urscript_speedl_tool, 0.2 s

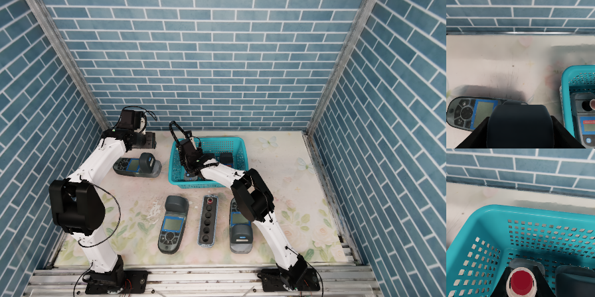R -145 783 638, -22 55 80, 97 3 24, 24. L -322 693 622, -2 77 64, 100 0 3, 63. Camera 890, 1 76 64, 100 -1 0

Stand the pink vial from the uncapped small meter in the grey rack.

speedl(in_tool([0.069, -0.005, -0.128, -0.03, -0.05, -0.05]), a=5) # right
rq_move(221) # right
speedl(in_tool([0.000, 0.000, 0.000, 0.00, 0.00, 0.00]), a=5) # left
rq_move(112) # left
